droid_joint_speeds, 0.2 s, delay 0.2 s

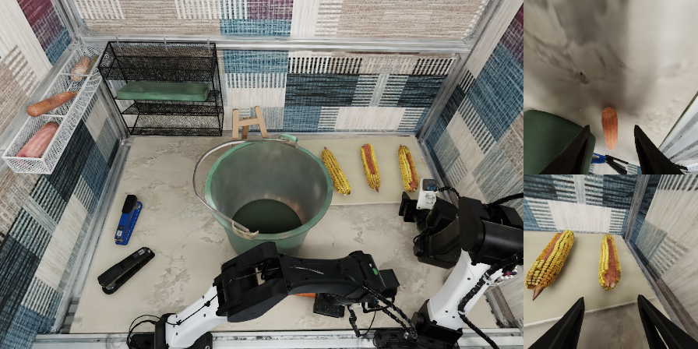R joints -17 108 25 67 -6 -10, 409 -416 59, 94 -19 -29, -16 -98 14, 72. L joints -80 129 102 -74 -17 19, 118 -70 35, 24 23 -94, -96 21 -20, 56. Camera -147 94 885, 62 -2 -79, -2 -100 1

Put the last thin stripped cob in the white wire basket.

[0.00, 0.00, 0.00, 0.00, 0.00, 0.00, 0.23, 0.00, 0.01, 0.01, -0.01, -0.01, -0.03, 0.53]
